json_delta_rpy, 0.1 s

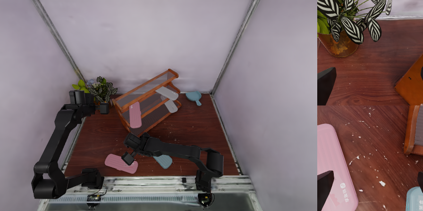R 165 91 142, 34 49 -80, 80 -60 -3, 86. L 355 306 297, 76 0 -65, -1 -100 -1, 86. Camera -118 -68 878, 63 2 -77, 1 -100 -1

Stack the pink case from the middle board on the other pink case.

{"right": {"position": {"x": 16.2, "y": -3.4, "z": 20.3}, "rotation": {"roll": -1.7, "pitch": 1.5, "yaw": -5.3}}}
